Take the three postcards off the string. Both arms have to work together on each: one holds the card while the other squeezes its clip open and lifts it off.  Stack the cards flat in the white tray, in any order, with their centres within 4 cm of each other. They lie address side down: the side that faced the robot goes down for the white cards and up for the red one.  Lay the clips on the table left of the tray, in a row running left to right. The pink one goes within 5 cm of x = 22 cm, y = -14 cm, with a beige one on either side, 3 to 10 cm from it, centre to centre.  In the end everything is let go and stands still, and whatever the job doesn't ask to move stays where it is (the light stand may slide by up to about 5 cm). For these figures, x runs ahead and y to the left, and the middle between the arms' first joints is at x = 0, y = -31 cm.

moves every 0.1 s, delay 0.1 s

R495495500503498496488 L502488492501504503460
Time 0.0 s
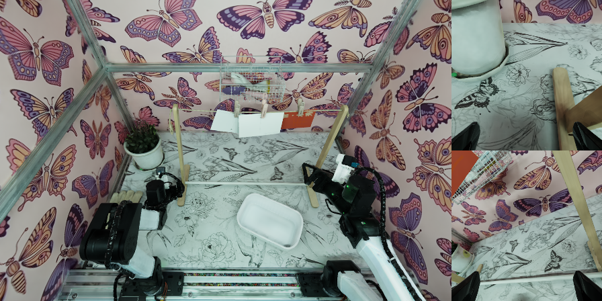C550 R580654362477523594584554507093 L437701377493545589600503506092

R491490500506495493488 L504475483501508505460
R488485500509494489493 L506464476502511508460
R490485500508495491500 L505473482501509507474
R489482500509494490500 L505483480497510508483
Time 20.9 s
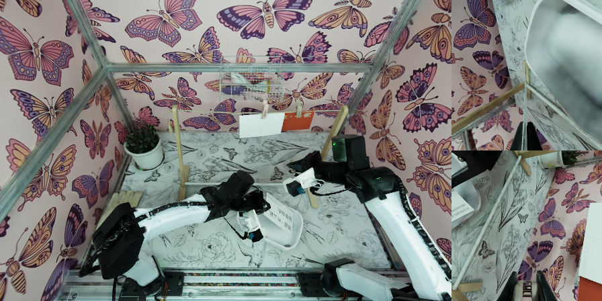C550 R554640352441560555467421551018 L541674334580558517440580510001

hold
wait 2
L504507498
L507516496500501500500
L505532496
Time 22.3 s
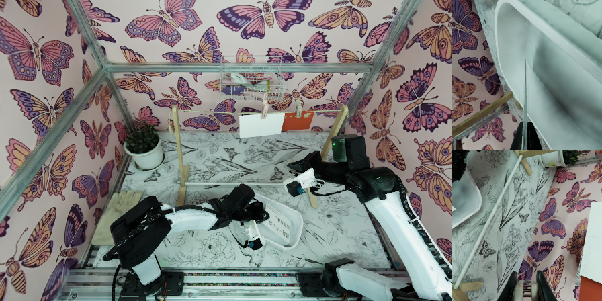C550 R554640352442560555466421551018 L543692333580558516440579511001

L498509500499499499518
L497509499499500500518
L496510498498500501513
L495511497498500502500
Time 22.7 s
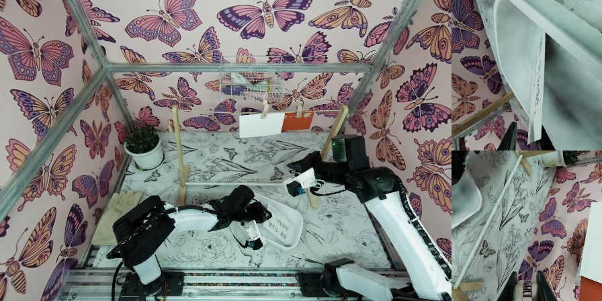C550 R554640352442560555466421551018 L544692333581556517442581512018

L495511497497500502500
L494511497497500502500
L489516499492499507500
L484518500487498512500
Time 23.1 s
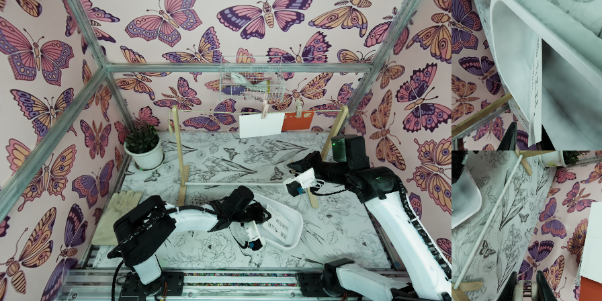C550 R554641352442560555466421551018 L543694333580557517441580512018

L480520501482498516500
L478519503480498517500
L475500500484498513509
L471485494488499509509
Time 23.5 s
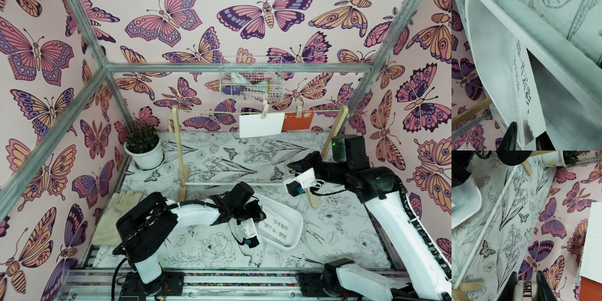C550 R554641352442560555466421551018 L538699335572569511431572500020

L470469490492500505505
L480465492496501501500
L484458496497501498500
L484458497497501498500
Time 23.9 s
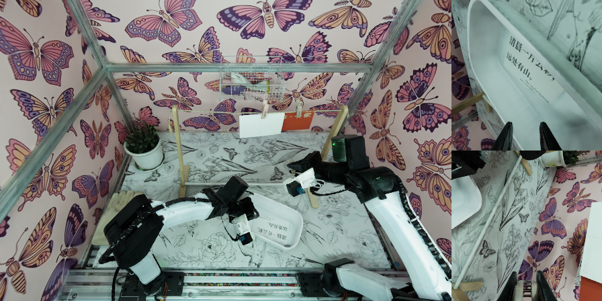C550 R554641352442560555466421551018 L531694334567574507427568493026

L481453497496500499500
L486459496497501498500
L486458499495498494500
L483461501492496492500
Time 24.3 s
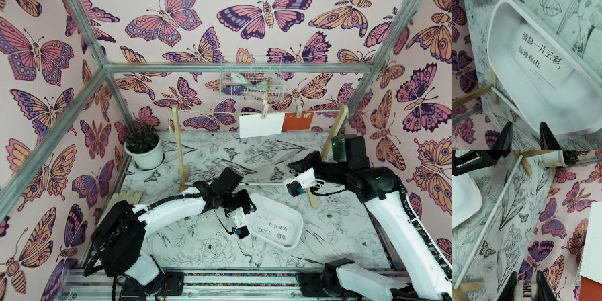C550 R554641352442560555466421551018 L527683335569572507428569490026

L483463503491495491500
L486459505490493487500
L489458505487491484500
L488458507485489482500
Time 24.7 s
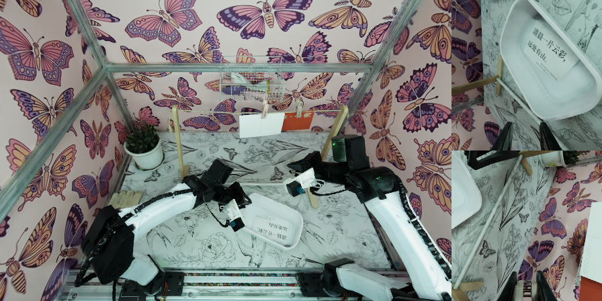C550 R554641352442560555466421551018 L522676339573567507435573480026

L489458508484488481500
R488510498501498499500 L491460507486489482500
R477519495501496497500 L492465505487491483500
R469527493501496495500 L493469503488492484500
